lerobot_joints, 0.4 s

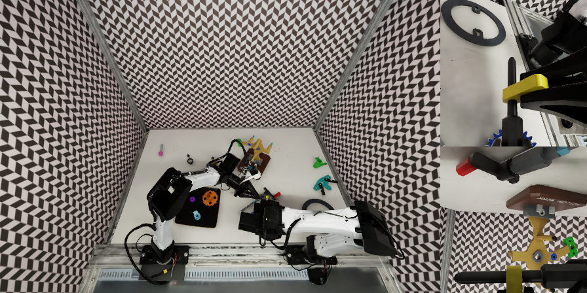R joints 77 79 49 -60 57 -96, 185 -129 142, 82 -21 -54, 19 98 -10, 10. L joints -42 110 68 -13 64 19, 210 -86 125, -43 -84 -34, -83 22 51, 14. Camera -120 56 881, 63 1 -78, 0 -100 -2
{"right_j1.pos": 76.5, "right_j2.pos": 79.4, "right_j3.pos": 49.5, "right_j4.pos": -60.0, "right_j5.pos": 56.8, "right_j6.pos": -96.1, "right_grip.pos": 11, "left_j1.pos": -41.9, "left_j2.pos": 109.7, "left_j3.pos": 68.3, "left_j4.pos": -12.8, "left_j5.pos": 64.3, "left_j6.pos": 19.2, "left_grip.pos": 15}

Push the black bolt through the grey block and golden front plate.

{"right_j1.pos": 76.5, "right_j2.pos": 79.4, "right_j3.pos": 49.5, "right_j4.pos": -60.0, "right_j5.pos": 56.8, "right_j6.pos": -96.1, "right_grip.pos": 23, "left_j1.pos": -41.9, "left_j2.pos": 109.5, "left_j3.pos": 68.2, "left_j4.pos": -12.8, "left_j5.pos": 64.0, "left_j6.pos": 19.5, "left_grip.pos": 0}
